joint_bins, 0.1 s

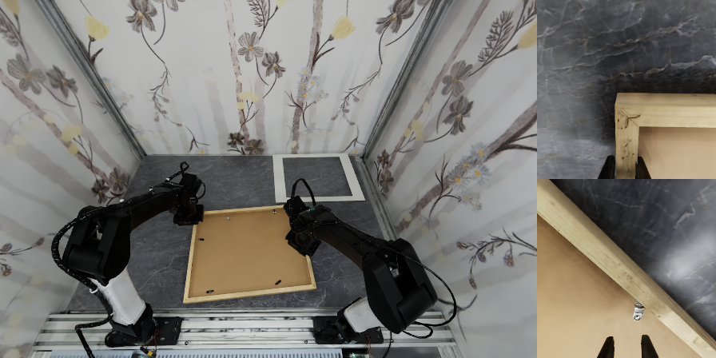R joints 27 89 54 -51 0 66, 237 -179 48, 5 3 -100, -63 -78 -5, 16. L joints -14 108 71 -47 -2 -20, 355 226 28, 13 2 -99, 9 -100 -1, 13. Camera -60 -60 803, 64 -1 -77, -1 -100 1

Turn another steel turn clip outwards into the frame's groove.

127 127 127 130 128 132 46 128 128 128 128 128 128 0
